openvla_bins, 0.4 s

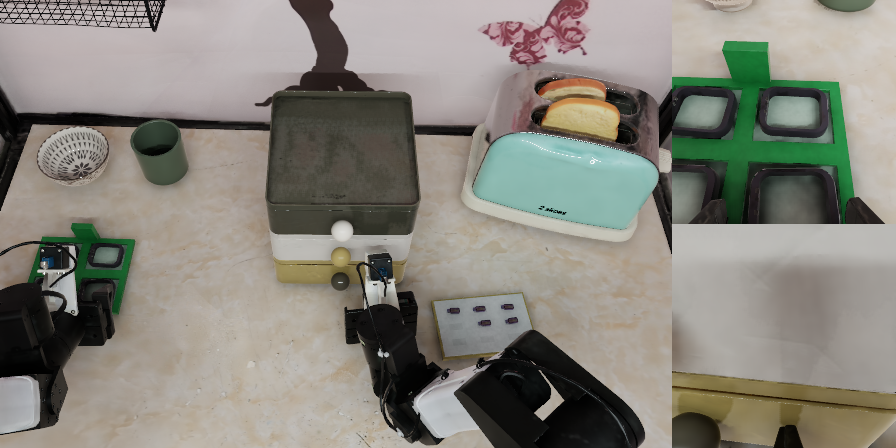R 54 86 926, -11 -61 78, 99 -10 6, 0. L -367 101 912, -2 -42 91, 100 -1 2, 58. Camera 867, 2 -54 -84

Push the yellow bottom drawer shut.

128 135 117 128 128 128 0 130 129 133 128 128 129 159
